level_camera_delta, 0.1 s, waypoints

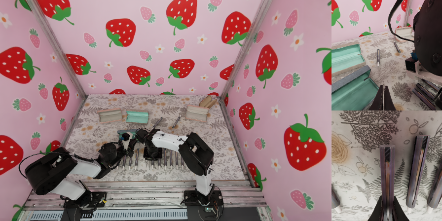R -52 861 347, -4 100 -4, 100 4 -3, 14. L -152 776 426, 61 18 77, 78 0 -62, 3. Camera 893, 2 76 65, 100 -3 0

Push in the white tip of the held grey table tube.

R503516504505495496486 L498501496500501501501
